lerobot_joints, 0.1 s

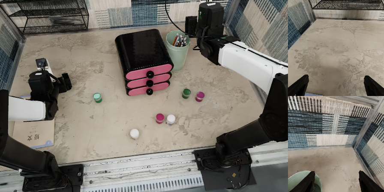R joints 12 82 59 5 27 -2, 455 -287 258, 92 -27 -29, -22 -96 18, 75. L joints -2 89 23 42 -14 -1, 387 330 76, 88 21 -42, 20 -98 -8, 92. Camera -123 0 714, 51 -6 -86, -12 -99 0
{"right_j1.pos": 11.9, "right_j2.pos": 82.0, "right_j3.pos": 58.7, "right_j4.pos": 5.3, "right_j5.pos": 26.7, "right_j6.pos": -1.6, "right_grip.pos": 82, "left_j1.pos": -2.1, "left_j2.pos": 88.8, "left_j3.pos": 23.1, "left_j4.pos": 41.7, "left_j5.pos": -14.1, "left_j6.pos": -1.2, "left_grip.pos": 100}

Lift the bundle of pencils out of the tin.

{"right_j1.pos": 16.8, "right_j2.pos": 83.6, "right_j3.pos": 71.2, "right_j4.pos": -21.8, "right_j5.pos": 24.5, "right_j6.pos": 6.7, "right_grip.pos": 79, "left_j1.pos": -2.1, "left_j2.pos": 88.8, "left_j3.pos": 23.1, "left_j4.pos": 41.7, "left_j5.pos": -14.1, "left_j6.pos": -1.2, "left_grip.pos": 100}
